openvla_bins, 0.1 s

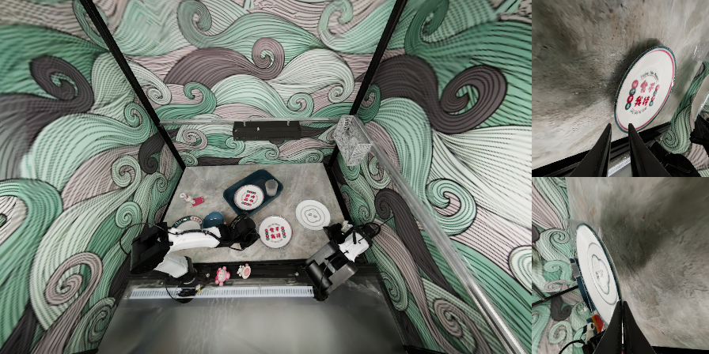R 309 268 816, -33 -8 94, 32 93 19, 4. L -48 320 826, 51 34 79, 73 -66 -19, 24. Camera 894, -1 -65 -76

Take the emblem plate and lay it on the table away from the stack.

128 135 136 128 128 129 0 130 131 132 128 128 128 64
